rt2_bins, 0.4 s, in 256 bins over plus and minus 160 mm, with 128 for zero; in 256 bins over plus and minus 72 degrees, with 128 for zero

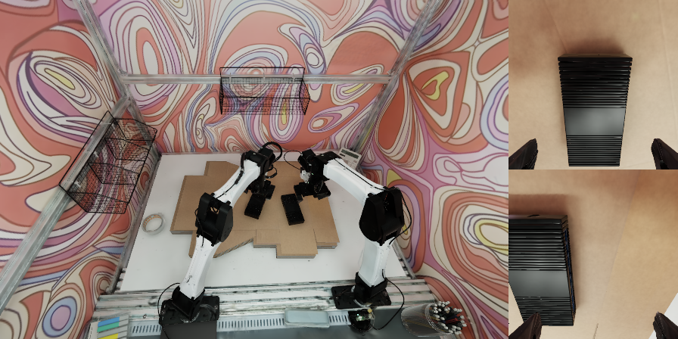R 355 -176 119, 0 0 -100, 10 -100 0, 91. L 395 43 115, 9 -3 -100, -40 -92 -1, 91. Camera -104 102 887, 64 -6 -77, -7 -100 1

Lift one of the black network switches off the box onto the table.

0 128 128 128 128 128 128 0 131 124 96 129 130 128 0
